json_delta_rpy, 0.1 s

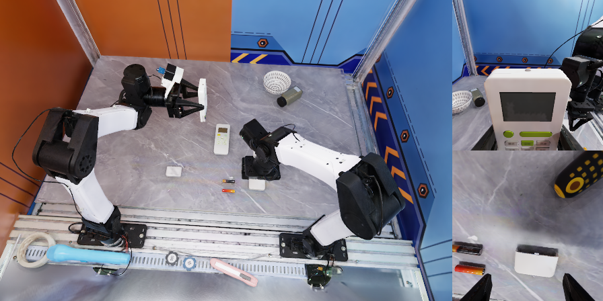R 205 -130 57, 9 8 -99, 9 -99 -7, 70. L 351 58 246, -1 -100 0, -100 1 3, 54. Camera -162 -40 842, 50 2 -86, 6 -100 1

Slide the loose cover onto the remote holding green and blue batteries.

{"right": {"position": {"x": -1.9, "y": -0.7, "z": -1.7}, "rotation": {"roll": -1.1, "pitch": 1.1, "yaw": -1.1}, "grip": 0.77}, "left": {"grip": 0.14}}
